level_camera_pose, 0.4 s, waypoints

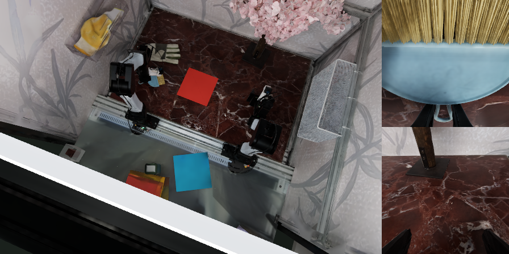R 408 1106 436, 26 40 88, 96 3 -29, 88. L -286 1162 547, -14 99 -6, 28 -2 -96, 22. Camera 1176, 0 98 21, 100 0 0
R602777359526540588596503471088 L429791387486599494528498404022

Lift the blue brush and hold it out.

L429790387486599494528498404000
